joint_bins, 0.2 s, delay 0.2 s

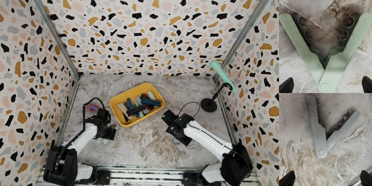R joints 39 86 64 -70 14 78, 212 -189 117, 13 -22 -97, -64 -76 9, 91. L joints -11 80 44 -47 0 -2, 230 258 57, 13 -3 -99, -16 -99 1, 93. Camera -90 33 986, 57 2 -82, 2 -100 -1

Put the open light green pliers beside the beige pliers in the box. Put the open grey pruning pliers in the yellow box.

128 132 120 140 128 127 254 128 128 128 128 128 128 253
